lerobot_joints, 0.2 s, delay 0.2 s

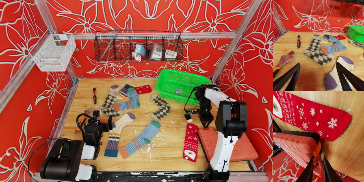R joints -1 119 90 -86 12 -87, 290 -349 59, -42 -18 -89, 91 -10 -40, 21. L joints -4 81 5 61 2 -3, 331 275 90, 96 -10 -25, -9 -99 7, 92. Camera -133 65 875, 65 1 -76, 0 -100 -1
{"right_j1.pos": -1.3, "right_j2.pos": 119.2, "right_j3.pos": 90.2, "right_j4.pos": -85.9, "right_j5.pos": 11.9, "right_j6.pos": -86.6, "right_grip.pos": 23, "left_j1.pos": -3.6, "left_j2.pos": 80.8, "left_j3.pos": 5.0, "left_j4.pos": 61.4, "left_j5.pos": 2.0, "left_j6.pos": -2.9, "left_grip.pos": 100}

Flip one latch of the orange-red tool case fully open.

{"right_j1.pos": -0.9, "right_j2.pos": 119.9, "right_j3.pos": 88.3, "right_j4.pos": -83.3, "right_j5.pos": 12.2, "right_j6.pos": -86.5, "right_grip.pos": 22, "left_j1.pos": -3.6, "left_j2.pos": 80.8, "left_j3.pos": 5.0, "left_j4.pos": 61.4, "left_j5.pos": 2.0, "left_j6.pos": -2.9, "left_grip.pos": 100}
